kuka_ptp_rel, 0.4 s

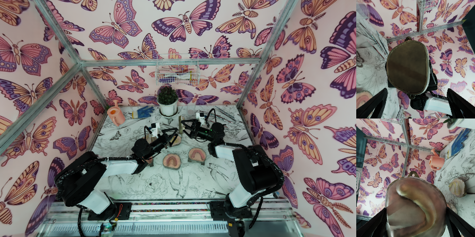R joints 14 98 41 63 -52 84, 370 -76 226, 40 91 7, 19 -1 -98, 89. L joints -41 97 37 69 15 -79, 319 -32 232, 55 -82 14, -25 0 97, 95. Camera -49 -48 798, 64 0 -77, -1 -100 -1

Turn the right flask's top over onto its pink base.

R: PTP_REL {A1 0.07, A2 0.04, A3 0.08, A4 -0.22, A5 0.18, A6 -0.22}
R: GRIP(60.3)
L: PTP_REL {A1 -0.01, A2 -0.02, A3 0.02, A4 0.00, A5 -0.03, A6 -0.06}
